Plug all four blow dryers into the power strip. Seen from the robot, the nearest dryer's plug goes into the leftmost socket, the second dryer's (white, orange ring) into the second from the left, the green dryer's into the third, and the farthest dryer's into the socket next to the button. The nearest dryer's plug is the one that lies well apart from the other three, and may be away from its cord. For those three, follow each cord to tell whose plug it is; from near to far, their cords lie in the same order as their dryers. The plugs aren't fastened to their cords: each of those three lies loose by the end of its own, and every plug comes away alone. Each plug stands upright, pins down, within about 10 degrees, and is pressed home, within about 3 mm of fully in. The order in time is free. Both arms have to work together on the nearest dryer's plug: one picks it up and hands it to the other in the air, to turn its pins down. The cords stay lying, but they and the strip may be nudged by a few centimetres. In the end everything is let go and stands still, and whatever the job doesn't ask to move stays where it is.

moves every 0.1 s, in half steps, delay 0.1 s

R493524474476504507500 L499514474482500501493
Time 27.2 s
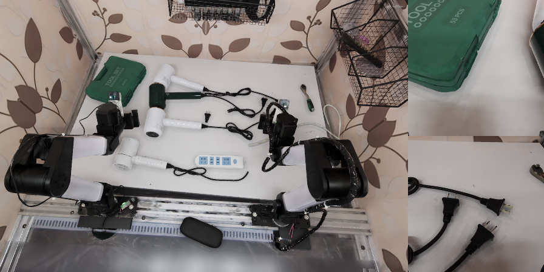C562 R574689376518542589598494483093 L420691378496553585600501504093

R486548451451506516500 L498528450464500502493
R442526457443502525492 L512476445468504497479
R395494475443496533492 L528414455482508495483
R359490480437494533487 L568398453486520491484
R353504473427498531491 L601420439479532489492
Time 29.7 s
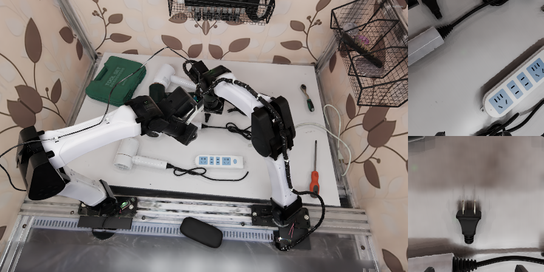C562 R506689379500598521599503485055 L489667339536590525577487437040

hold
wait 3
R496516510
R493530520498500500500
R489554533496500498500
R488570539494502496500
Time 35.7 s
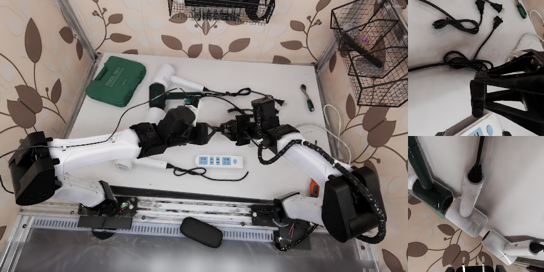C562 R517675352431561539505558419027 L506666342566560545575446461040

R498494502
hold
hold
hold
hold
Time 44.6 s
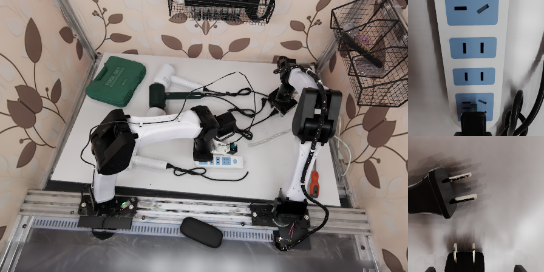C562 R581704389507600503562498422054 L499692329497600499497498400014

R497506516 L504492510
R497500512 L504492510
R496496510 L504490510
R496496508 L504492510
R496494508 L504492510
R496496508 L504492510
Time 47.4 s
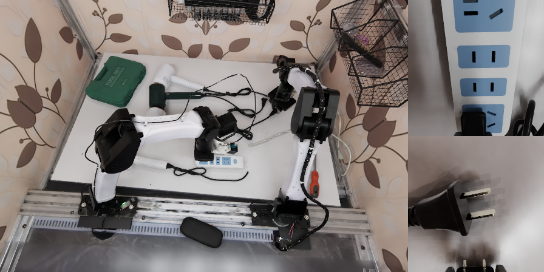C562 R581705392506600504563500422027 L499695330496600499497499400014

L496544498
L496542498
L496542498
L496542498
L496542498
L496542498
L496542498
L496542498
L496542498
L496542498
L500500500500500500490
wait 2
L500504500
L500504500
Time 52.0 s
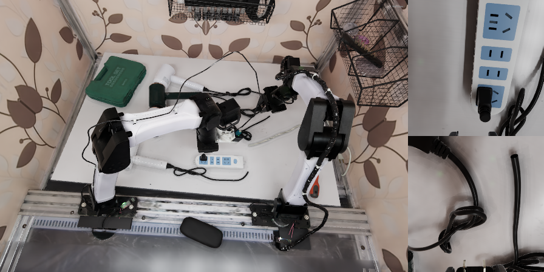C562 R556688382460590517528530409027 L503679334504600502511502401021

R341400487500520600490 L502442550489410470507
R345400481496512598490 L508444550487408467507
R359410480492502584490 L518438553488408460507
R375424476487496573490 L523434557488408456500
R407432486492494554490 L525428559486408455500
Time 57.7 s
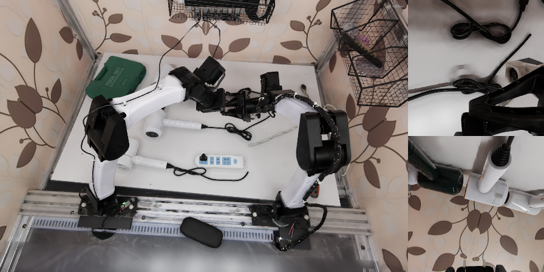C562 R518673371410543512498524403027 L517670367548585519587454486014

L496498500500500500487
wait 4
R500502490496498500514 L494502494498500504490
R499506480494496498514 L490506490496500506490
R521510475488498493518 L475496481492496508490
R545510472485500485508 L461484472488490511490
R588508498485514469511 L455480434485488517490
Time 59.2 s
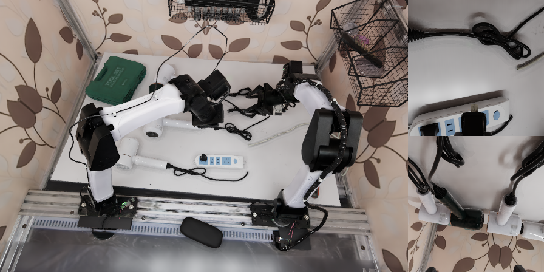C562 R543674379431569523484516403053 L512669345532594512595469494014

R652546539465546423500 L479552389486496537490
R658540539464548421500 L481560427490496534490
R658536543469550423500 L483570469489492531490
R652532545471548427500 L482586497489490533490
R628534546477540439500 L484586503487492531490
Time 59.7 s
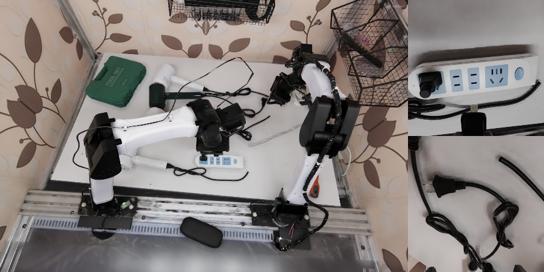C562 R570680393474594524465514407053 L512678326515599505599485494014

R610534545484534449500 L488572503489494525490
R579538523486526463500 L492542502493496516490
R554536504487518475500 L492520504496496510490
R536524490489512482500 L494510504496496506490
R524510491491510488500 L494508504496496506490
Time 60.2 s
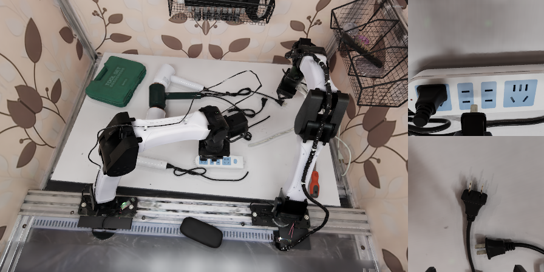C562 R585686401500598519454517413053 L511687326506600501600495495014

R518504493496508490500 L494508504496496506490
R516502493496506492500 L494508504496496506490
R514504493496506494500 L494508502496496506490
R512504493496504494500 L492510500496496506490
R510504494496504496500 L494506498
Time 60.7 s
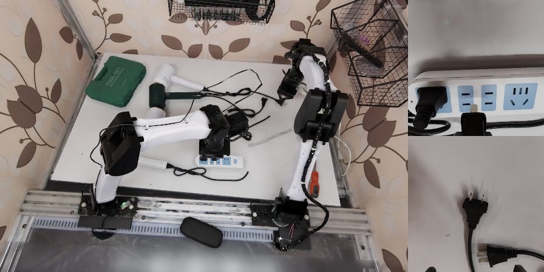C562 R586687401503598518453517413053 L511688327504600501600496496014

R508504496 L496502498
R506504498
hold
hold
hold
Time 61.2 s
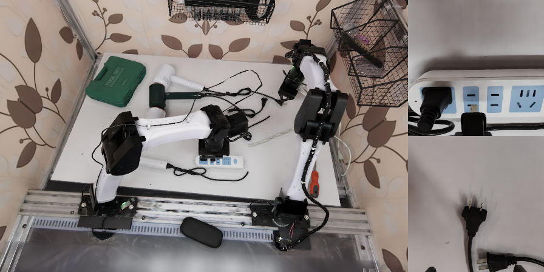C562 R588687400505599516452516414053 L510689327502600500600498497014

hold
R504516502496498500500 L500504500
R508534504492498500500 L496508502
R516562507488498503500 L496512502
R522582507486498503500 L498514500
R518574505488498503500 L498516498
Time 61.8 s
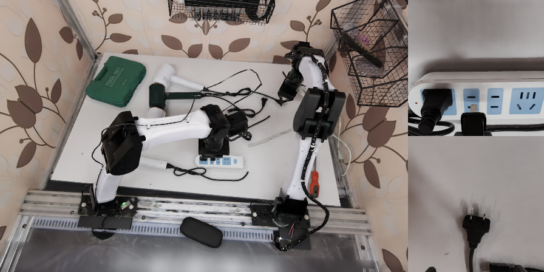C562 R589693401504599512451513414053 L510689327503600500600497498014

R508558504492496502500 L498516496
R500534506 L498514496
R498524508500496500500 L496512496
R498516506 L498510496
R496516502 L498510496
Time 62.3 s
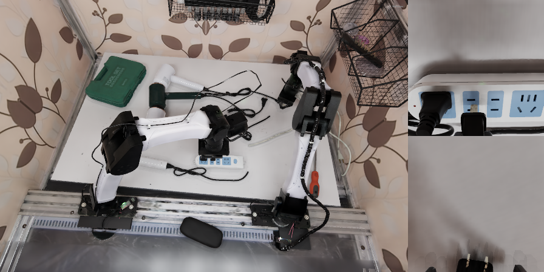C562 R592704401504600506450507414053 L510689328503600500600497498014

R498508502 L496510496
R498502504 L498508496
R498500504 L500504498
R498502504
R498502504
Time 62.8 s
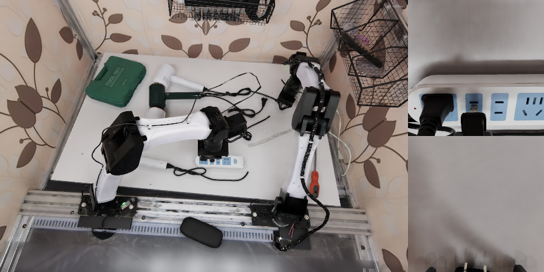C562 R592705401504600505450506414053 L510691327502600500600498498014

hold
hold
hold
hold
hold
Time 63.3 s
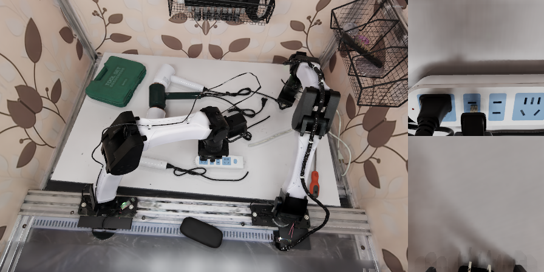C562 R592705402504600506451507413053 L510691327503600500600497498014

R498502498500500500466 L498508500500502502490
R498502498500500500466 L498516500498500506490
R498502498500500500482 L496524500498500506490
R498502496498500502492 L496528500498500508490
R498502496498500502492 L496528498496500508490
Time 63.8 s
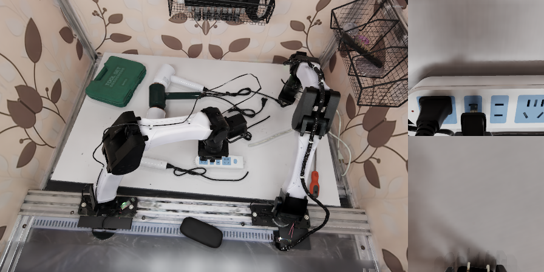C562 R592705402504600506451507413027 L509692327502600499600498498014

R498502496498500502492 L496528498496500508490
R498502496 L498532500
R498502496 L498534502498500502490
R498502496 L500542502
R498502496 L498552502498500500490
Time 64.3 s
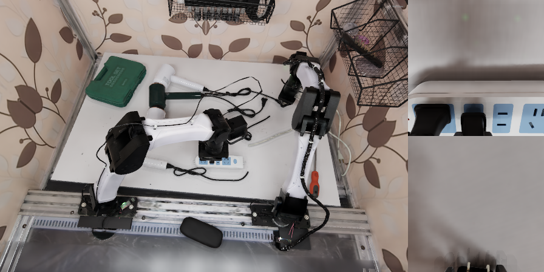C562 R592705402504600506451507413027 L509695327500600498600500497014

L496550502
L498542502
L498542500
L498542500
L498542500
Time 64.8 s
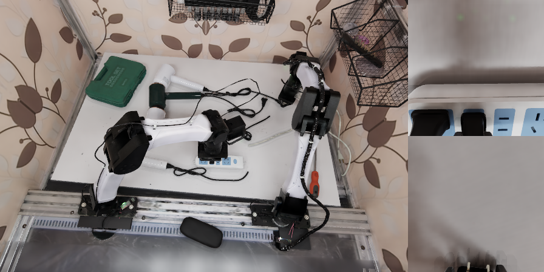C562 R592705402504600506451507413027 L509696327502600498600498497014

L498542500
L498542500
L498542500
L498542500
L498542500
L498542500
L498542500
L498542500
R500500500 L500500500500500500490
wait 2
R502500506
R502500508
R502500508
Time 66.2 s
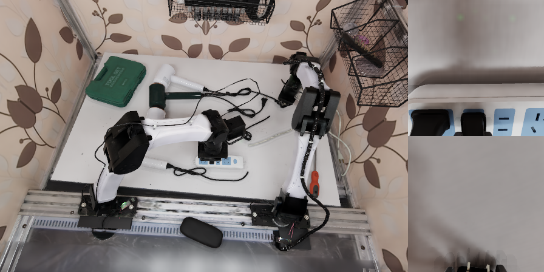C562 R591705401502600505451505413027 L509696327502600498600498497014

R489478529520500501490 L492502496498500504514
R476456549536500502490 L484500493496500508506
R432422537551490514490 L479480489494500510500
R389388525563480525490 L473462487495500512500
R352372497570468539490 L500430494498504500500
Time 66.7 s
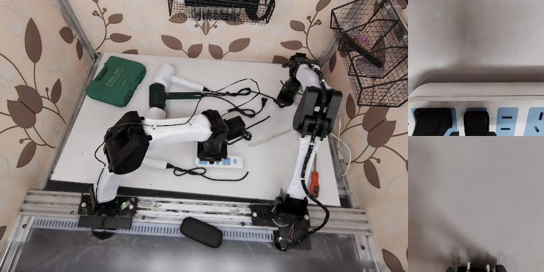C562 R587705400499599511453509412027 L508696327500600497600500497020

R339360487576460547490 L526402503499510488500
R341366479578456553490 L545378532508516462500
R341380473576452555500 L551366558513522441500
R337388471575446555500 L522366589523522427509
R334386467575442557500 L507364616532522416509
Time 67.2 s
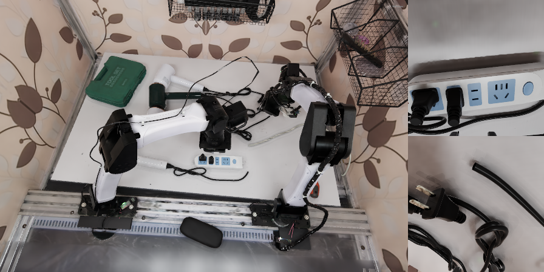C562 R558691385466588533468522408017 L513680332515599498598485491021

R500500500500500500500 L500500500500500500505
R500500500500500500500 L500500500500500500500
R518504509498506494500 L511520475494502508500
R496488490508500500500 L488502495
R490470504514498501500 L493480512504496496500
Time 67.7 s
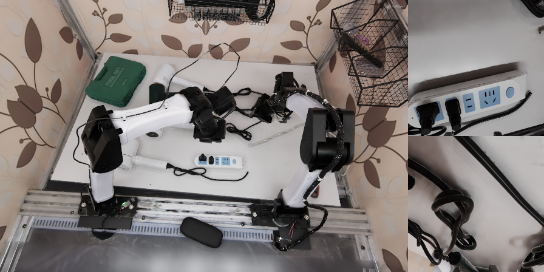C562 R550693380454583531474521406017 L511677337526596500596474488028

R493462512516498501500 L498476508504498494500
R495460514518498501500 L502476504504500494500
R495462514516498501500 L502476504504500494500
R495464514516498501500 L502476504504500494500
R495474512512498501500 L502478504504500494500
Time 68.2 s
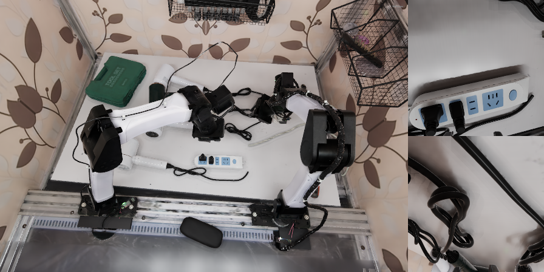C562 R549691380454583533474523406017 L511676338527596500596474488028

R496486508508500500500 L502484504
R496498502 L502492504
hold
hold
hold
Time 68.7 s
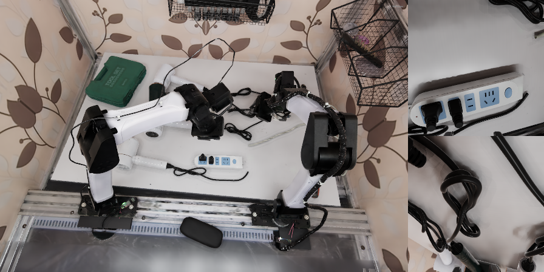C562 R548689381454581536475527407017 L511674338529596502595472488028

hold
R516506493497488484504
R527514485497474468500
R540510498498458452510
R547504514501448442507
R549506526497438436511
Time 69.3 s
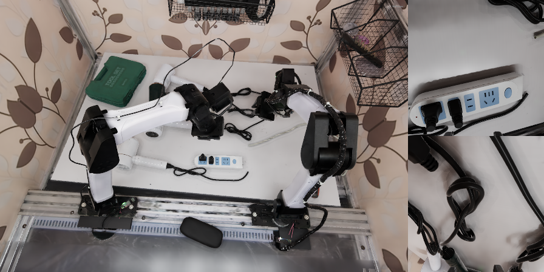C562 R551687381460586533489532406025 L511674338529596502595472488028

R551514522491432432508
R553518518485430431511
R557516512481428431507
R553514516479428435511
R551512524479430439507
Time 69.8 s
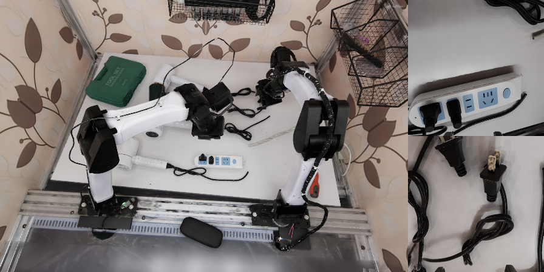C562 R558684391483595525538530412042 L511674338529596502595471488028

R543518528482440449508
R537524528484450457505
R529536513483464467505
R524544501483474475500
R518542491483484483500
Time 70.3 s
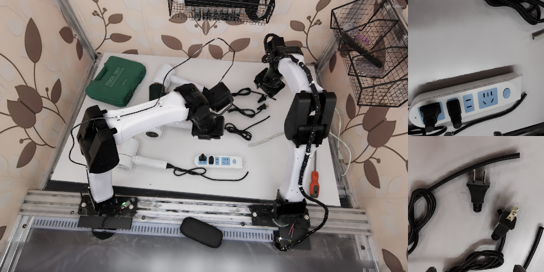C562 R562684399500598520568515428053 L511674338529596502595471488028

R514532491485490487500
R512526493490494490500
R510522498492496492500
R508522498492498492500
R508522498492498492500
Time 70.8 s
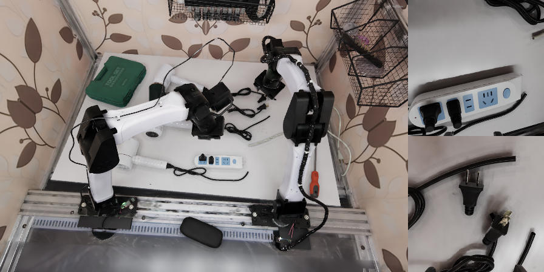C562 R563685398503598517572510431053 L511674338529596502595471488028

R506520498492498494500
R504514496494498496500
R504504498
hold
hold
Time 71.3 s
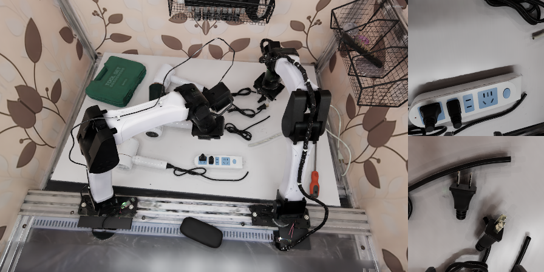C562 R564688398505599514573505432053 L511674338529596502595471488028

hold
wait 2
R498506490494516508500
R497510480489532515500
R503518480483552521495
R509526480477564525495
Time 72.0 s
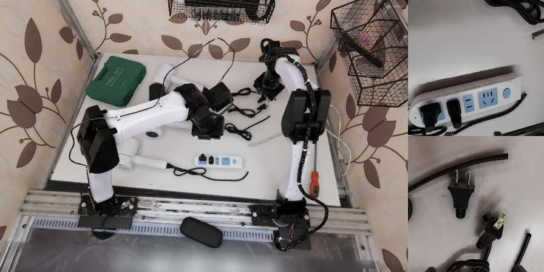C562 R564688397504599512569506427053 L511674338529596502595471488028

R518530491479570527492
R524532497479570527495
R518536497483556521495
R512542497487544517500
R500544490489528513500
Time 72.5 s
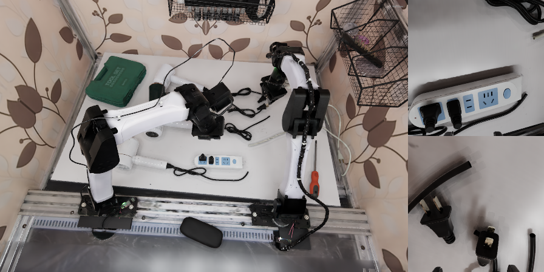C562 R569695399495600503538504407043 L511674338529596502595471488028

R494544490490518510500
R489542486490510508500
R491544484490508506500
R493536484490506504500
R493526488494506504500
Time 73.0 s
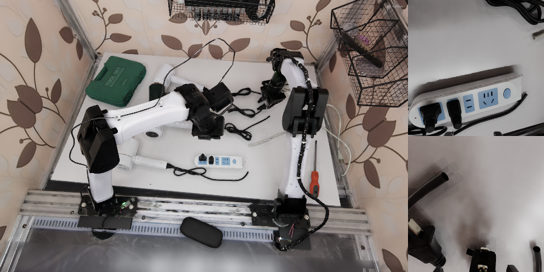C562 R569701397493600498530501405043 L511674338529596502595471488028

R494516492496504504500
R494512492496504504500
R494510492496504504500
R494510490496504504500
R494510492496504504500
